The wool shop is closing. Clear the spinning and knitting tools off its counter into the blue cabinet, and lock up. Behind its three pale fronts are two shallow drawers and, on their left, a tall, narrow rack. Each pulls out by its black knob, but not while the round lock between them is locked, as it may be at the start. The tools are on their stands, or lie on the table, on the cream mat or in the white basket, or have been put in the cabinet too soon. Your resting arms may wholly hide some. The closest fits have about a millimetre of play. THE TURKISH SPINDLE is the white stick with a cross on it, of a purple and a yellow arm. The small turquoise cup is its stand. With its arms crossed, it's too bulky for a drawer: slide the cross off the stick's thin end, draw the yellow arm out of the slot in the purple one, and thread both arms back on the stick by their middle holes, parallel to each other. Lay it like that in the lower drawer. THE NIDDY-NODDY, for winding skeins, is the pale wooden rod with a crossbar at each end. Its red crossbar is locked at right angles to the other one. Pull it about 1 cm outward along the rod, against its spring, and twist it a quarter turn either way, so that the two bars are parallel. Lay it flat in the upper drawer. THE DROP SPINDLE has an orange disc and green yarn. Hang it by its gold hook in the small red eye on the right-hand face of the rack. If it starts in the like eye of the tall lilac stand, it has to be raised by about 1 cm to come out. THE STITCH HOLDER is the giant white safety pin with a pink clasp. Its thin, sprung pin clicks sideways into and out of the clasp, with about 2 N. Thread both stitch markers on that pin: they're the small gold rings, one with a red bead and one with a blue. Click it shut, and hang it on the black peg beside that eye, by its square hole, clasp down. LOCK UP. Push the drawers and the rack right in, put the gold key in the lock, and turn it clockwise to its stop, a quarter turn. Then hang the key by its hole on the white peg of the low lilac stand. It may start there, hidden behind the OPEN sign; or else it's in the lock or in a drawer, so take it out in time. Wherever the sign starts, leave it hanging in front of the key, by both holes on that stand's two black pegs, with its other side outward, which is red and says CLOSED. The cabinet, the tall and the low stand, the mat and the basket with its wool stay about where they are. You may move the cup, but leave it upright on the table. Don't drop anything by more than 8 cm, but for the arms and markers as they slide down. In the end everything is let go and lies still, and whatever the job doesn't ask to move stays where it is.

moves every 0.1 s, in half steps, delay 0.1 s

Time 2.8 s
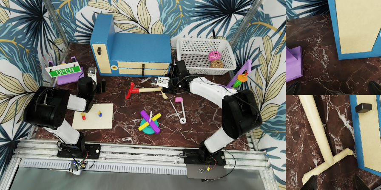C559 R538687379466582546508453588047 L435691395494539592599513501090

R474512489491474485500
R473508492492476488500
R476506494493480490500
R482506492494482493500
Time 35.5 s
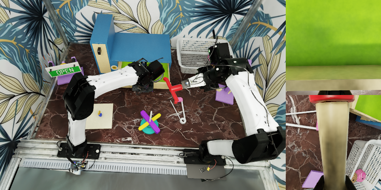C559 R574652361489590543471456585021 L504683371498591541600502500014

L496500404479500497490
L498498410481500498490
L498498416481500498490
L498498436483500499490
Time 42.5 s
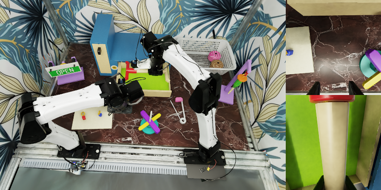C559 R523667386498596529500471596021 L480673338499595533600501500037

R486504498
R489504495
R492508494497504497490
R492510494495504496490
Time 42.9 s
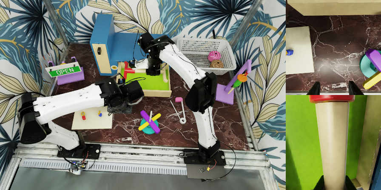C559 R522668387499596528501472596021 L480673338499595532600501500037

R493510495495502496490
R494504493
R497498492
R497492492
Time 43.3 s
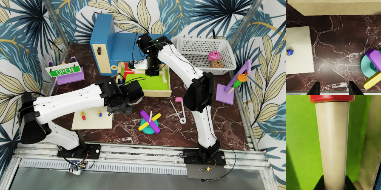C559 R521670387501596527501473596021 L480673338499595532600501500037

R496492494
R496492494
R496496494
R498502495
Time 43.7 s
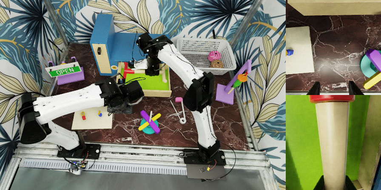C559 R521669387500596527501473596021 L480673338499595532600501500037

R500504496
hold
hold
hold
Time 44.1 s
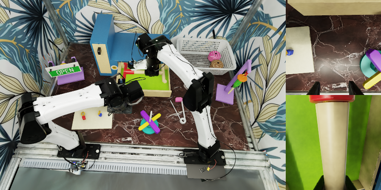C559 R521669386501596527502473596021 L480673338499595532600501500037

hold
R496506505503500503490
R493512512505500504490
R494528508
R497536507505500502490
R501540503504500502490
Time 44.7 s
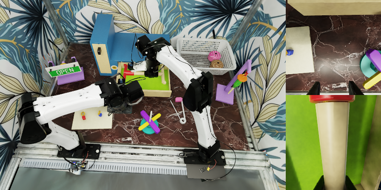C559 R521676386503597524501476597021 L480673338499595532600501500037

R501524503507500503490
R498506505510500507490
R498496505510500507490
R498488504508500506490
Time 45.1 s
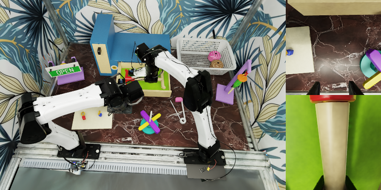C559 R521683386504597524501476597021 L480673338499595532600501500037

R501488503507500505490
R502488501505500504490
R502488501505500504490
R502488501505500504490
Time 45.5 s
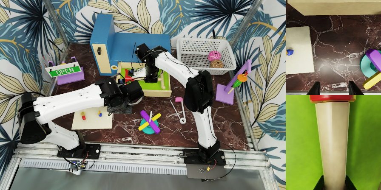C559 R521684386504597525501475597021 L480673338499595532600501500037

R502488501505500504490
R503488499503500503519
R503488497503500503519
R508482492500500500517
